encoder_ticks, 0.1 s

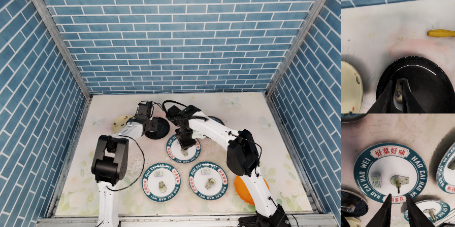R joints 38 135 122 -78 0 113, 361 -27 67, -2 1 -100, -97 -26 2, 28. L joints -18 128 91 -15 -2 -4, 537 138 35, 59 -15 -79, -24 -97 1, 19. Camera -78 74 899, 61 -5 -79, -10 -99 -1
2479,3581,3436,1166,2043,3328,28,1848,3503,3080,1878,2025,2006,19

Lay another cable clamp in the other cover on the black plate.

2479,3581,3436,1166,2043,3328,29,1840,3503,3084,1875,2020,1999,14
